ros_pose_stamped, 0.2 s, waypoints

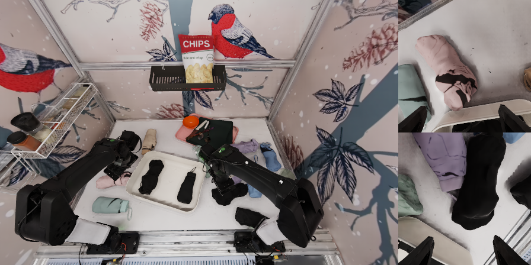R 206 -156 122, 1 -11 -99, -90 -42 3, 69. L 288 318 131, 15 42 -90, 88 -47 -7, 84. Camera -53 -56 797, 64 0 -77, -1 -100 -1
right_pose: {position: {x: 0.2062, y: -0.1558, z: 0.1215}, orientation: {x: 0.843, y: -0.535, z: 0.036, w: 0.043}}
right_gripper: {position: 0.0685}
left_pose: {position: {x: 0.2877, y: 0.3177, z: 0.1306}, orientation: {x: -0.839, y: -0.493, z: -0.176, w: 0.146}}
left_gripper: {position: 0.0842}

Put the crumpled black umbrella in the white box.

right_pose: {position: {x: 0.2057, y: -0.2098, z: 0.1089}, orientation: {x: 0.758, y: -0.639, z: 0.093, w: 0.088}}
right_gripper: {position: 0.0700}
left_pose: {position: {x: 0.2758, y: 0.3561, z: 0.1143}, orientation: {x: -0.701, y: -0.666, z: -0.176, w: 0.184}}
left_gripper: {position: 0.0892}
